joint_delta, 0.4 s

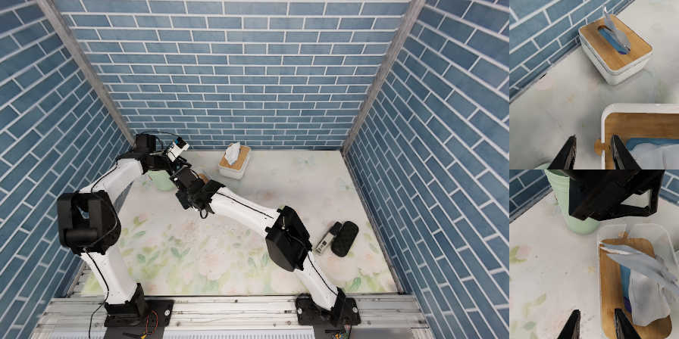R joints 57 129 118 -34 12 11, 364 183 161, 54 47 -70, 64 -76 -1, 31. L joints 2 114 93 -29 34 38, 515 227 157, 54 -54 -64, -74 -67 -6, 34. Camera -56 -59 797, 64 -1 -77, -1 -100 1

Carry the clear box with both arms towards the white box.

R499507501492499492501 L505502498479535503499
